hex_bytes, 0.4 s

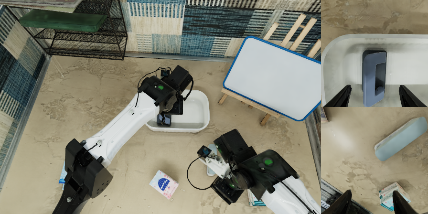R 190 651 60, 0 100 1, 69 -1 72, 65. L 11 682 322, 3 94 33, 100 -2 -4, 71. Camera 762, -1 91 42, 100 1 0

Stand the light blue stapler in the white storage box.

8F186C8987D9854B8076087961B6967DA84081F3A7
